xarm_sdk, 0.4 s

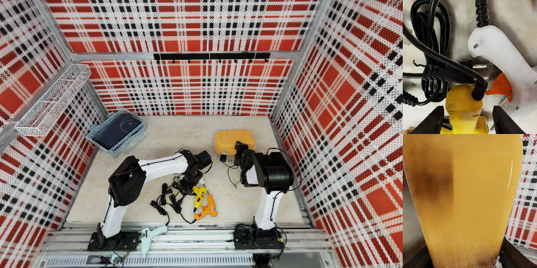R 443 -277 62, 94 8 -33, 32 4 95, 70. L 236 -21 36, -1 0 -100, 86 -52 -1, 56. Camera -126 -69 881, 64 0 -77, -1 -100 0
right.set_servo_cartesian([443.3, -277.4, 62.5, 109.1, 0.5, 95.0])
right.set_gripper_position(679)
left.set_servo_cartesian([236.0, -21.4, 35.8, -179.7, 0.4, 58.8])
left.set_gripper_position(541)

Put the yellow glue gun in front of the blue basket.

right.set_servo_cartesian([443.7, -278.0, 61.8, 108.8, 0.5, 95.1])
right.set_gripper_position(289)
left.set_servo_cartesian([234.8, -17.5, 29.9, -179.5, -0.3, 58.8])
left.set_gripper_position(545)
